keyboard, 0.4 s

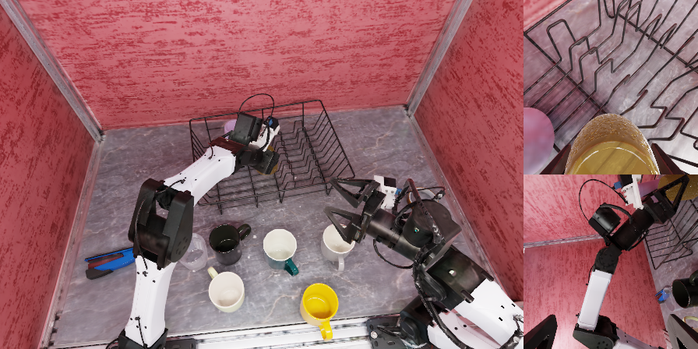R 137 562 325, -77 10 63, 1 99 -14, 94. L -1 753 580, 38 76 52, 81 -1 -59, 67. Camera 854, -2 83 56, 100 2 0

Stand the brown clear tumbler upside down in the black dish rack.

L> a1 f3 s2 k1 x41
